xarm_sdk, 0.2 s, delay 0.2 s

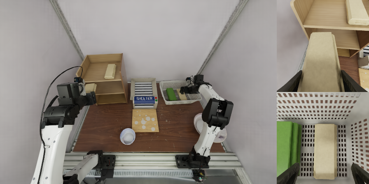R 535 -404 106, 52 2 -86, 4 -100 0, 90. L 299 348 356, 78 20 -59, 20 -98 -7, 71. Camera -42 39 795, 64 1 -77, 0 -100 -1
right.set_servo_cartesian([534.7, -403.7, 106.2, -179.9, -31.1, 2.3])
right.set_gripper_position(845)
left.set_servo_cartesian([299.1, 347.6, 355.8, -173.1, -53.7, 5.9])
left.set_gripper_position(665)

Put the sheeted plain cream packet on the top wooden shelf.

right.set_servo_cartesian([534.6, -403.9, 106.0, -180.0, -31.0, 2.4])
right.set_gripper_position(850)
left.set_servo_cartesian([325.4, 344.5, 378.4, -180.1, -57.0, 3.4])
left.set_gripper_position(604)
